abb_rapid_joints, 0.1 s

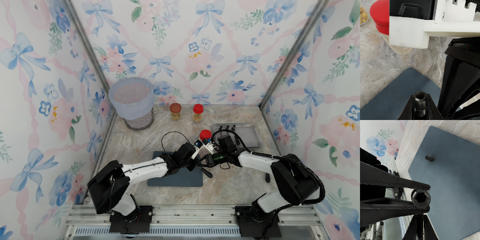R joints 28 90 40 -4 -55 18, 221 -31 105, -9 88 -46, 44 -38 -81, 10. L joints -53 86 47 -6 -5 -4, 252 -10 117, 48 -53 -70, -73 -68 1, 15. Camera -117 74 901, 63 0 -78, 0 -100 1
T_ROB_R: MoveAbsJ [28.0,90.0,39.9,-3.7,-55.0,18.0], vmax, fine, tool0;
T_ROB_R: g_MoveTo 9.9;
T_ROB_L: MoveAbsJ [-52.7,85.5,47.4,-5.5,-4.7,-4.1], vmax, fine, tool0;
T_ROB_L: g_MoveTo 15.0;

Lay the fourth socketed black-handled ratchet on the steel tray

T_ROB_R: MoveAbsJ [28.0,90.5,40.5,-4.7,-56.1,16.8], vmax, fine, tool0;
T_ROB_R: g_MoveTo 0.0;
T_ROB_L: MoveAbsJ [-52.7,85.5,47.1,-5.2,-4.7,-4.1], vmax, fine, tool0;
T_ROB_L: g_MoveTo 0.0;
